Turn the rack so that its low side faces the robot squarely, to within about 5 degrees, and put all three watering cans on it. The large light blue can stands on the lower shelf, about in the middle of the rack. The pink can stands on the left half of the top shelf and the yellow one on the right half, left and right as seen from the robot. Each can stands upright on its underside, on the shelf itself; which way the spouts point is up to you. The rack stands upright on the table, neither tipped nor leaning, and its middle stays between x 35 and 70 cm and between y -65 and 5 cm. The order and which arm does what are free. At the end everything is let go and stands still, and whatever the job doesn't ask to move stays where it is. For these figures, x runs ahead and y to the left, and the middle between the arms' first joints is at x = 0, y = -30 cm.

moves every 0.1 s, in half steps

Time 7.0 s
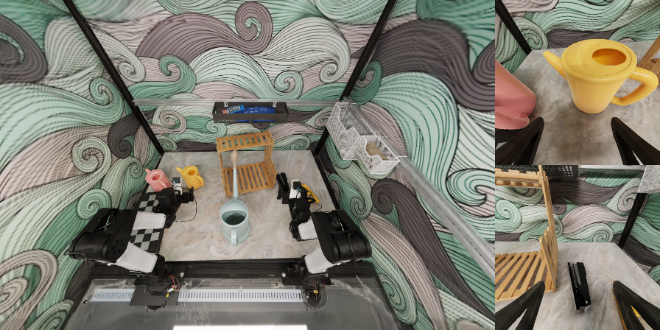C549 R556669357499511599600498501094 L411684362495543590600509502094

R471516484488480495492
R441530467475460490492
R419518441473442488481
R405502424475434490485
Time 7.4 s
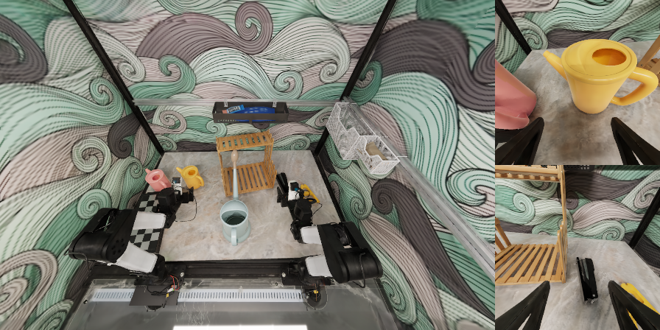C549 R550668353484517597598496517076 L411684362495543590600509502094

R400496404477428490479
R399502392475424490487
R399514376473420488484
R403522366471420488490
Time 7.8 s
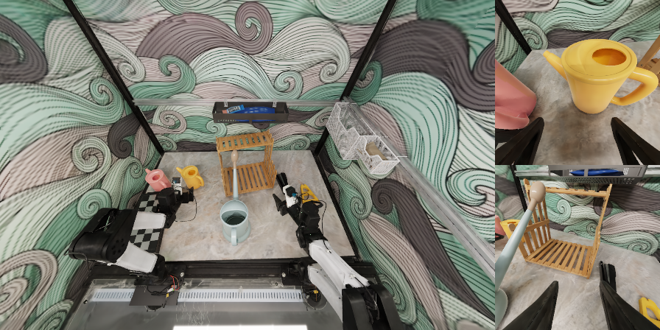C549 R537661339454520587587492548053 L411684362495543590600509502094

R408524357473420488490
R413518351477420490495
R421508352481424492500
R429500351487430493500
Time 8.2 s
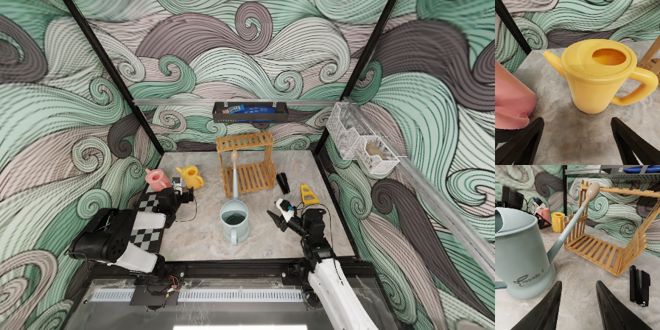C549 R526660319429526565565490575046 L411684362495543590600509502094

R434496363489438493500
R438496377489444493500
R426494384491440493500
R414486387495434492500
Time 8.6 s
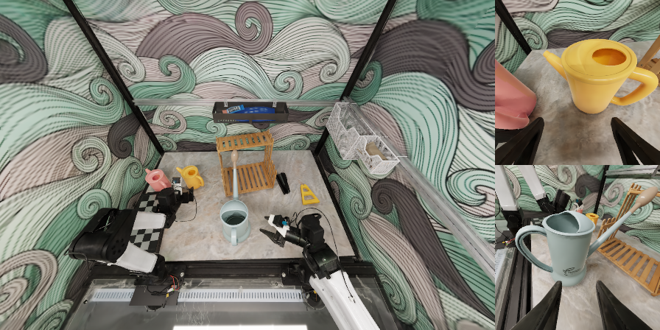C549 R514659299413530538537491592046 L411684362495543590600509502094

R407484393495430492500
R408486409495434492500
R425492444495452492500
R437490469498466494500
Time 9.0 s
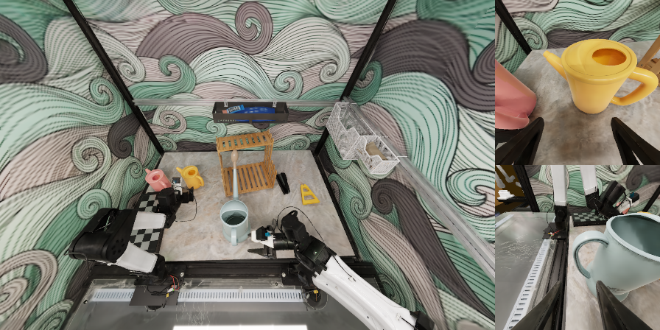C549 R501662283408539502501499600046 L411684362495543590600509502094

R461476493504484502500
R478468502509492507500
R488468505511498509500
R492470503509498509500
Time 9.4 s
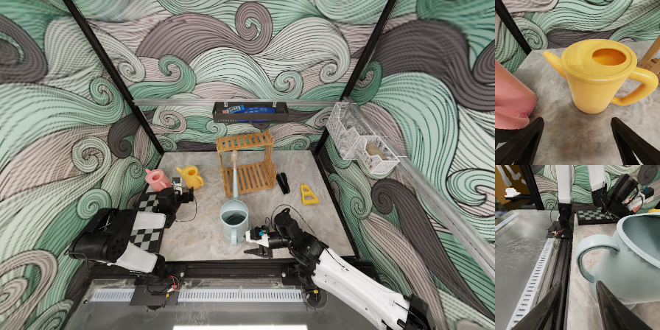C549 R498662283409541497497500600046 L411684362495543590600509502094

R492472503509498507500
R494474500507498507500
R494476500506498505500
R496484500504498504500
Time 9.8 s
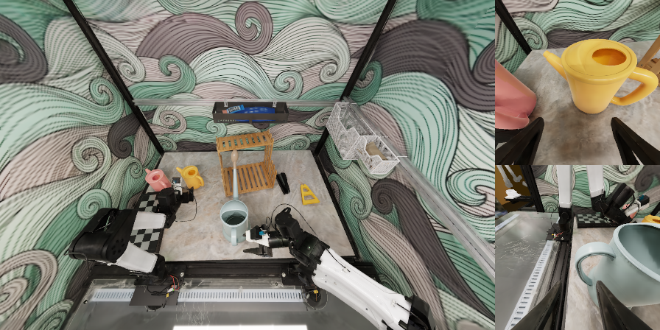C549 R497660283408539498497497600046 L411684362495543590600509502094

R498492500
hold
hold
hold
R481502512502504502500
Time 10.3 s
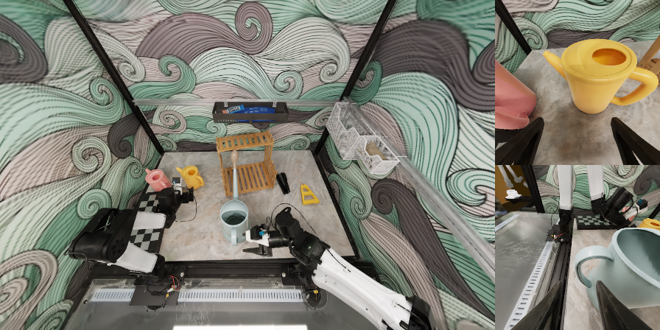C549 R496658284407538498496496600046 L411684362495543590600509502094

R462500525504510506500
R444510521502508504500
R439522515498508502500
R444530503498502500494
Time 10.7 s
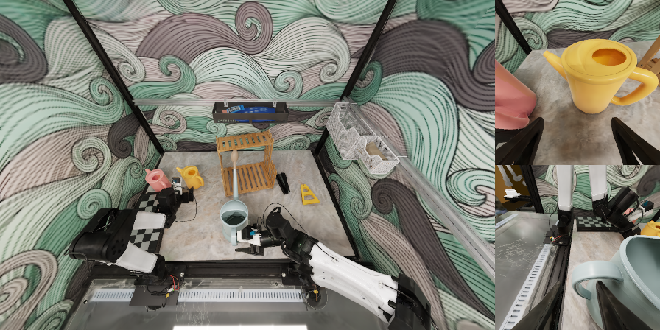C549 R488661284408539497495495600045 L411684362495543590600509502094

R453532494498498500494
R474522496
R488514501
R498510504
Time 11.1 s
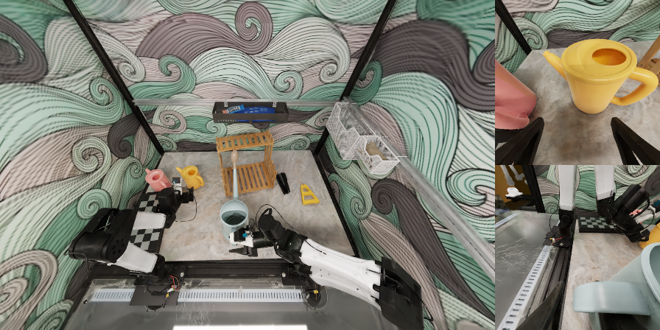C549 R483662283407538495493495600041 L411684362495543590600509502094

R502516502496504498500
R504520500496504496500
R506522500496504494500
R504520500496504494460
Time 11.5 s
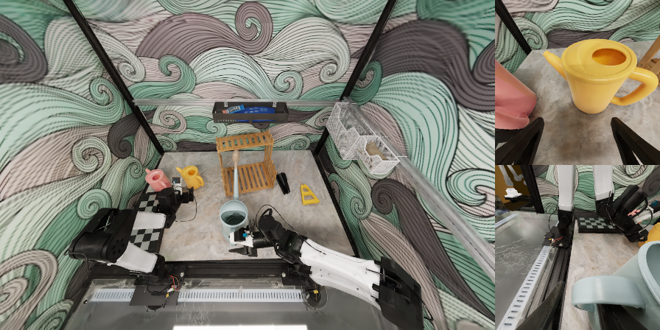C549 R483663283407538496494495600030 L411684362495543590600509502094

R504514500496502496460
R502510500498502498481
R502508500498500498489
R502508500500500498489
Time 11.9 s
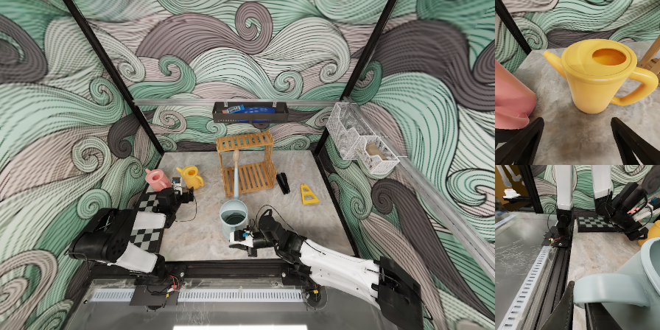C549 R483663284407537497495496600012 L411684362495543590600509502094

R504508498500500498489
R506496498498500494490
R508484495495500490490
R506460498498500494490
R502440500500500498490
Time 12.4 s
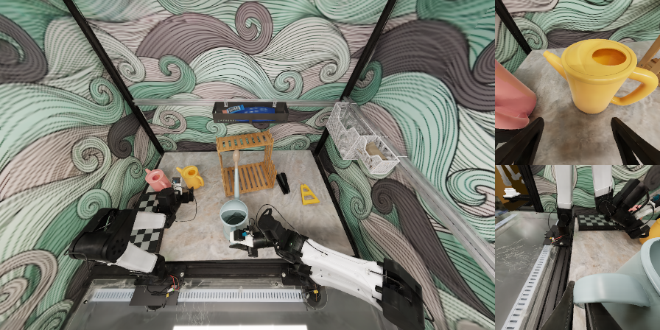C549 R484663283409541496495498600012 L411684362495543590600509502094

R498444502
R496450502504500506490
R494454504507500509490
R492454505509500511490
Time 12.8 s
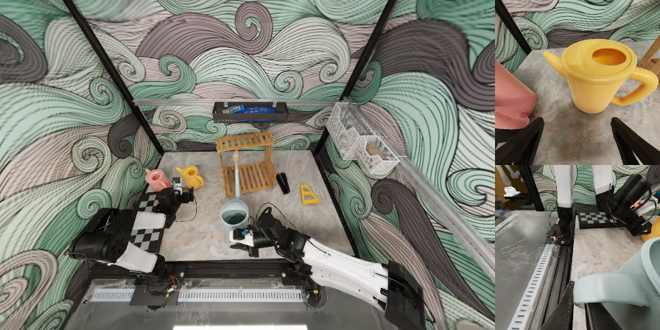C549 R485662283410543495495501600012 L411684362495543590600509502094

R492454505509500511490
R492454505509498511490
R490456505509498511490
R490462505509498511490
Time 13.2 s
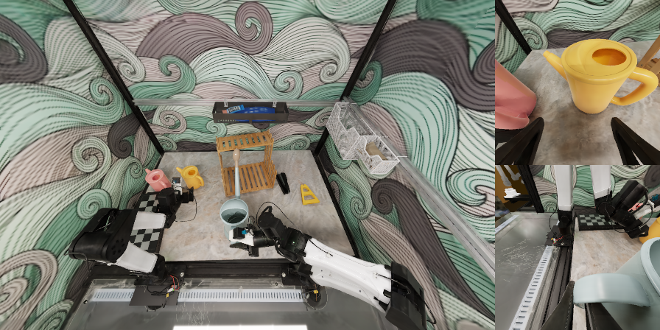C549 R484658283409542496495500600012 L411684362495543590600509502094

R494474504507498509490
R496486502504498506490
R496490502504498506490
R496492500504498504490
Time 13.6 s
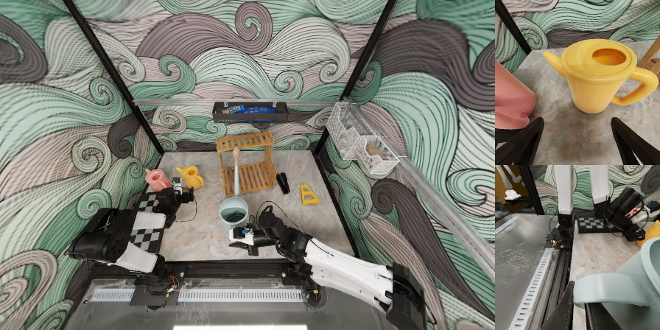C549 R484657283409540496495498600012 L411684362495543590600509502094

R496492500
R498496500
hold
hold
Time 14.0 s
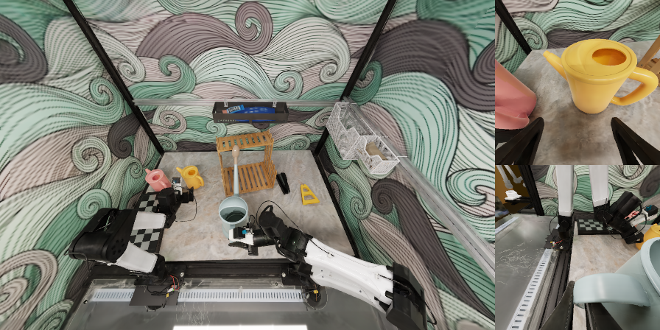C549 R484656283408539496495496600012 L411684362495543590600509502094

hold
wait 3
R505502516494522499490 L504506480488492499495
R511504531490544495490 L509514459476482498495
R514498529488556497490 L537486443476484498485
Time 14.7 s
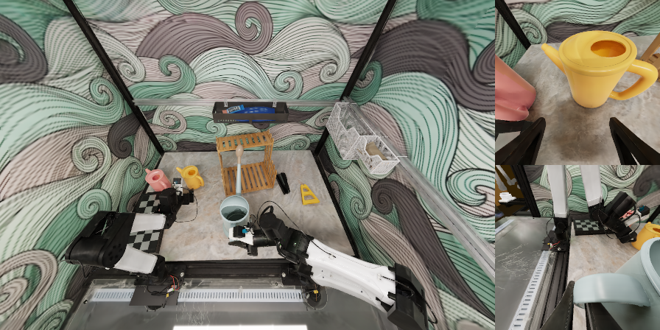C549 R483654284408538503502497600012 L413685358493548587600509503087

R518496521488560499490 L563458439478486498488
R523502516486560499490 L581434437482490498481
R528510518484562497490 L585426439482488498488
R530516522484562495490 L587432439480484498482
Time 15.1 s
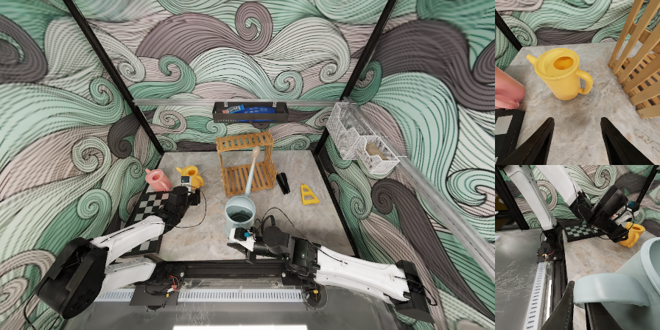C549 R484648282408534520521502598012 L432671351498552585600505500064

R532518521486564495490 L587440441478480498488
R532512521486564495490 L595446454478474498483
R532504523488564497490 L598446468478468498489
R532494525490564501490 L600466498480464500489
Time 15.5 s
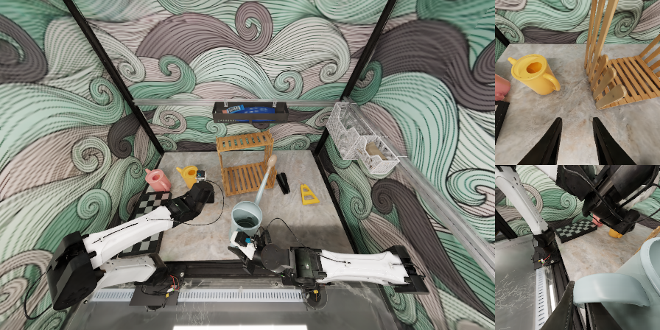C549 R485647279413535535540508591012 L455659346499559581600499502043

R534496525490564501490 L596476518482460501494
R532502517492558497490 L571494530486464505500
R529504514494554495490 L553502534489470507500
R523504508497542492490 L513506517493478507500
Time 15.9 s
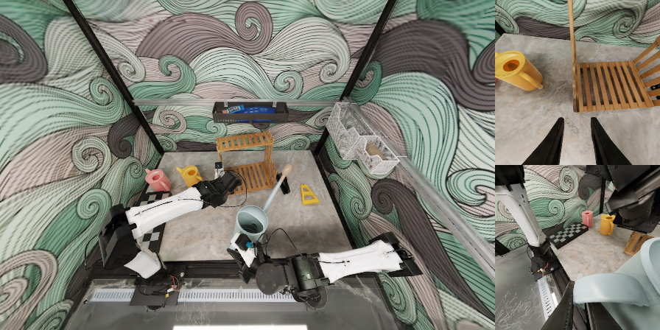C549 R485643276419534548555515582012 L472657353490565575599498515039

R518508502499532490490 L492502503497484508500
R521516510503526490490 L479500494499490508500
R521520516505522488490 L484496495501492508500
R524524522507518487490 L490494499502494506500
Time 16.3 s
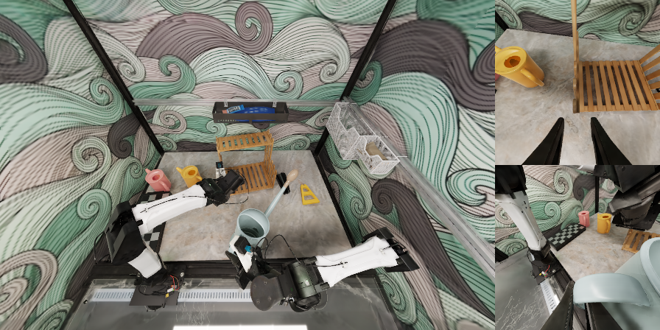C549 R485641274422535552560518578012 L471658352487567573598500518039

R524524522509516487490 L490492499504496506500
R522522520509514489490 L494492500504496506500
R522522518509512487490 L496496500
R519522516507510489490
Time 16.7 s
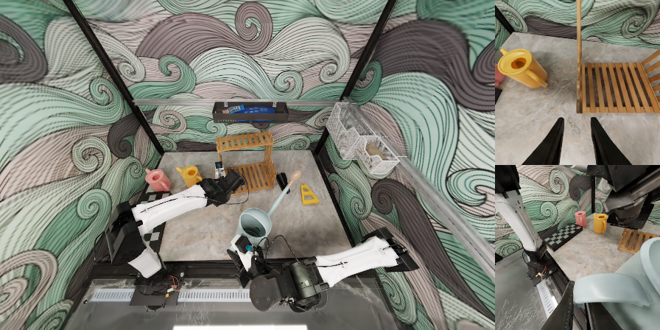C549 R486642276425536555563516576012 L470657352484565574598501520039

R515520511505508490490
R509516507503504494490
R504512504502502496490
R502508502
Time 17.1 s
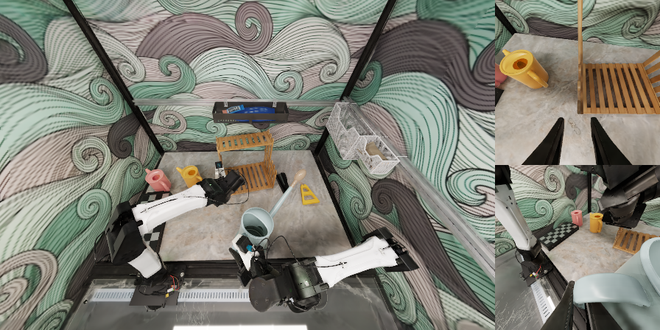C549 R487643277427537558566513574012 L470657352483565574598502521039

R502508500
R500506500
R500504500
hold
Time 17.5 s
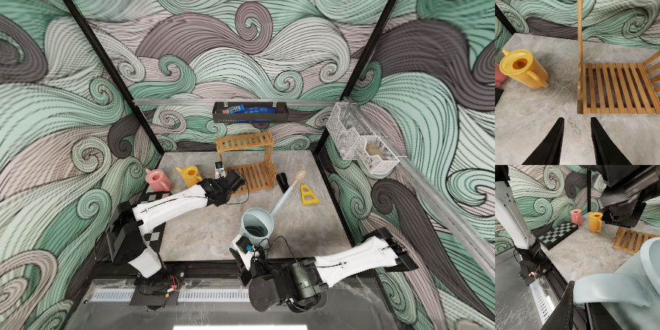C549 R487644277428537558566512574012 L470657352483565574598502521039

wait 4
L501514516
L501528532
L498546552
L492556567
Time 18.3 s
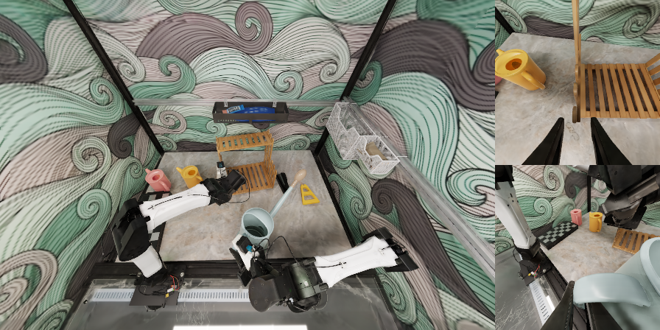C549 R488644277428537558566512574012 L471661357482564574598502521039

L489556565498502498495
L491552557498504498495
L499534534498506498500
L503520516498508498500
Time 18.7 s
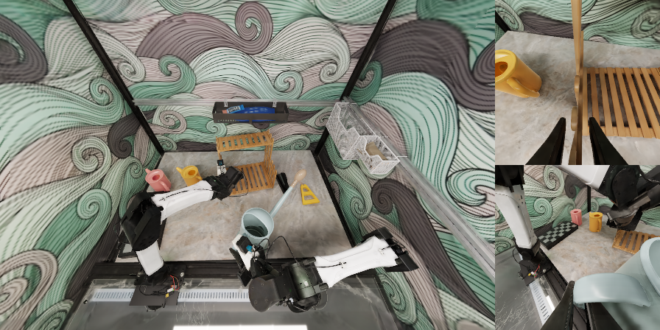C549 R487644277428537558566512574012 L469668365481564574597502522034

L502512506498506498500
L500512502498506498500
L498512500496504498465
L496514498496504500465
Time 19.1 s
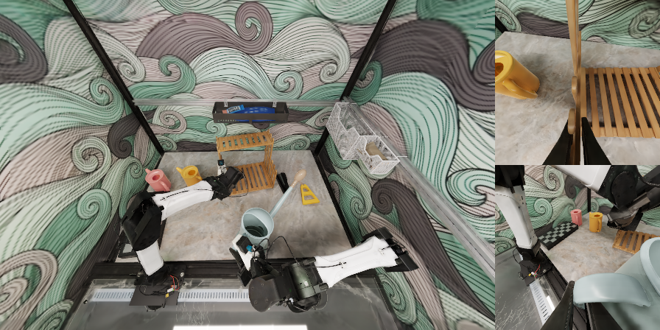C549 R487644277428537558566512574012 L470668366483564575598502521012

L496508500498502498486
L496508498496502500491
L494508497496502500490
L494508495496502502490
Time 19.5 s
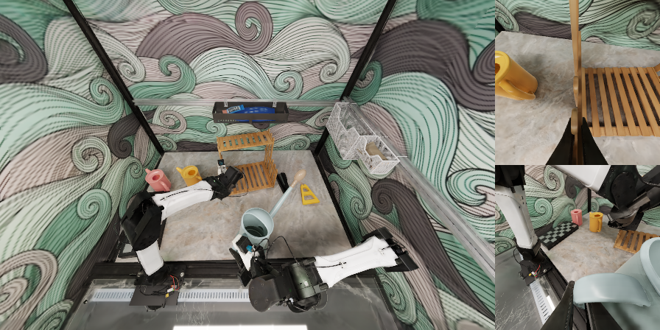C549 R487644277427537558566513574012 L470668366484564575598500520010

L482508481496508502490
L469508468496516502490
L462508459494520502490
L465506461494520502490
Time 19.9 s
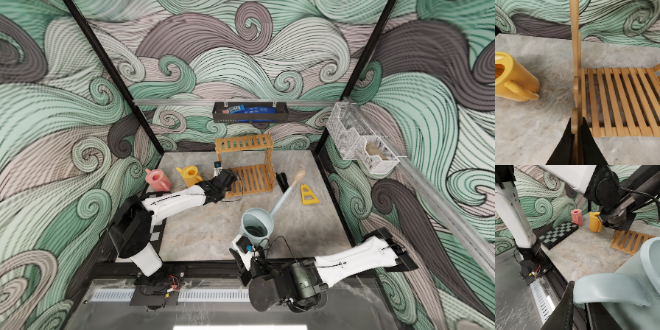C549 R487644277427537558566513574012 L466668363490563577599500513010

L473506468494518500490
L482508471494516502490
L486508475494514502490
L488508475494512502490
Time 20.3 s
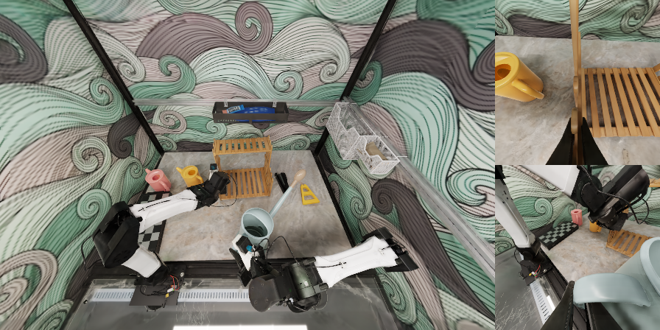C549 R487644277427537558566513574012 L462668360495563577600500507010

L488508475494512502490
L488508475494512502490
L488508475494512502490
L490508477492510503490
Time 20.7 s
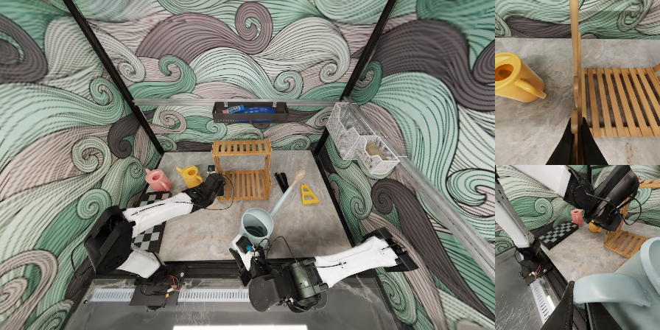C549 R487644277427537558566513574012 L460668358498563578600500502010

L494508480492508503490
L499508484492506503490
L501508486492504503490
L501508486492504503490
L501508486492504503490
L501508486494504502490
L501506486494504502490
